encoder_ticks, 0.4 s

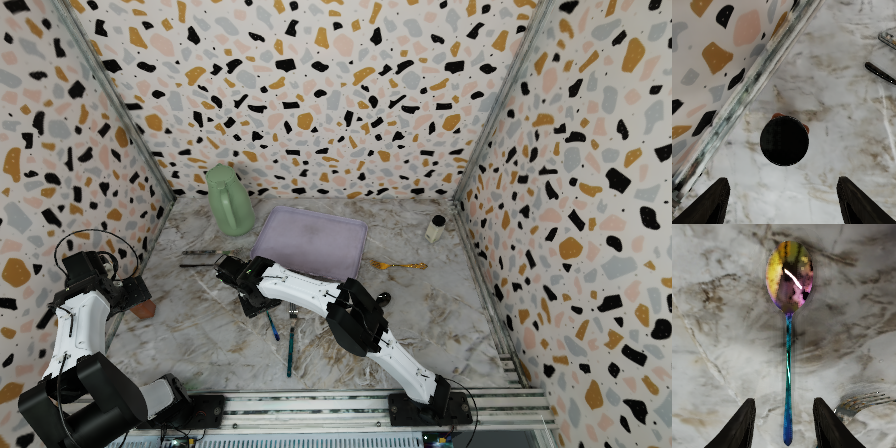R joints 61 137 122 -64 6 35, 257 136 60, 19 11 -98, 45 -89 -1, 41. L joints 35 69 50 -43 0 0, 239 476 136, 39 28 -88, 59 -81 0, 78. Camera -123 -55 886, 64 -2 -77, -1 -100 2
2745,3611,3435,1321,2121,2441,41,2450,2834,2621,1563,2044,2043,78

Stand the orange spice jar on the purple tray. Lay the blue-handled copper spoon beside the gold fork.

2736,3648,3377,1406,2118,2436,42,2452,2929,2584,1711,2051,2049,78
